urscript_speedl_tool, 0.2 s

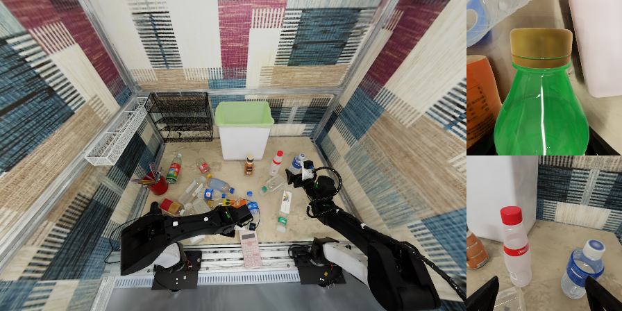R 312 626 409, -22 20 95, 97 -6 23, 89. L -21 766 198, 4 95 30, -21 31 -93, 78. Camera 795, -1 78 62, 100 1 0

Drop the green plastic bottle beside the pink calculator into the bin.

speedl(in_tool([0.002, 0.001, 0.000, 0.00, 0.00, 0.00]), a=5) # right
rq_move(8) # right
speedl(in_tool([0.000, 0.000, 0.000, 0.00, 0.00, 0.00]), a=5) # left
rq_move(63) # left
